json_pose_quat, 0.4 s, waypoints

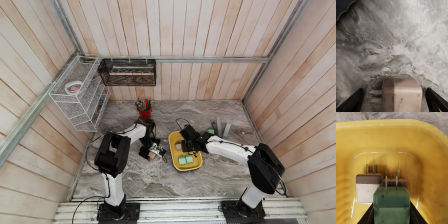R 313 -53 75, 40 14 -90, 17 -98 -8, 42. L 295 153 19, -15 -23 -96, -84 54 1, 89. Camera -83 71 880, 63 -2 -77, -2 -100 0
{"right": {"position": [0.313, -0.053, 0.075], "rotation": [0.058, -0.973, -0.073, -0.212], "gripper": 0.042}, "left": {"position": [0.295, 0.153, 0.019], "rotation": [0.124, 0.478, -0.868, 0.063], "gripper": 0.089}}

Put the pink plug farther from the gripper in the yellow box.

{"right": {"position": [0.311, -0.055, 0.073], "rotation": [0.056, -0.974, -0.077, -0.207], "gripper": 0.054}, "left": {"position": [0.295, 0.154, 0.018], "rotation": [0.123, 0.476, -0.869, 0.065], "gripper": 0.049}}
